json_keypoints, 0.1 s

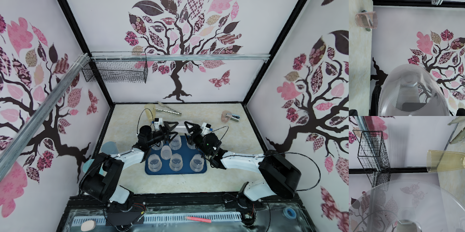R 331 -16 228, 81 58 -1, -1 -1 -100, 73. L 324 43 226, 46 -89 -2, 2 -1 100, 84. Camera -132 69 878, 64 -2 -76, -3 -100 1
{"right": {"points": [232.9, -85.3, 230.1, 331.3, -15.5, 275.1, 330.1, -16.1, 181.9]}, "left": {"points": [269.0, 149.1, 229.1, 325.6, 41.9, 278.0, 323.1, 43.4, 174.4]}}

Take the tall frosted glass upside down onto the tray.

{"right": {"points": [233.0, -85.5, 230.2, 331.0, -15.6, 254.5, 330.3, -16.0, 202.4]}, "left": {"points": [273.6, 143.7, 232.6, 331.0, 37.9, 284.0, 329.5, 37.9, 179.5]}}
